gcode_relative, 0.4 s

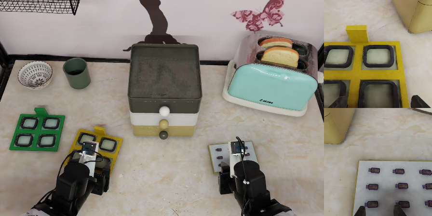R 331 -204 53, 79 10 -60, 13 -99 0, 32. L 332 176 48, 81 -18 -56, -23 -97 -1, 65. Camera 5 0 867, 54 -1 -84, 1 -100 2

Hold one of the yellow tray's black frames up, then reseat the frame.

T1 G91 G1 X2.5 Y2.3 Z-9.7 A0.1 B0.0 C0.4 S30.8
T2 G91 G1 X0.4 Y0.5 Z-3.2 A0.3 B0.1 C-0.1 S64.2
